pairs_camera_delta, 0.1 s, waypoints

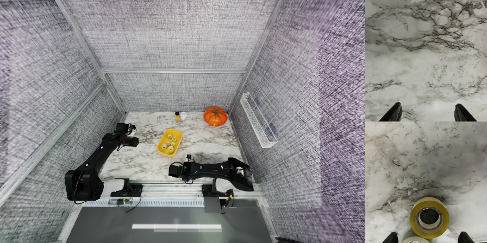R 33 359 774, 6 36 93, 99 12 -11, 57. L -366 159 835, 6 28 96, 99 11 -9, 56. Camera 878, 0 -65 -76

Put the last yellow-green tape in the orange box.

R: position x=+0 y=+4 z=+9 rotation rx=-0.3 ry=+0.0 rz=-0.3 grip=+11 | L: position x=+1 y=+0 z=+0 rotation rx=+0.0 ry=+0.0 rz=+0.4 grip=-1
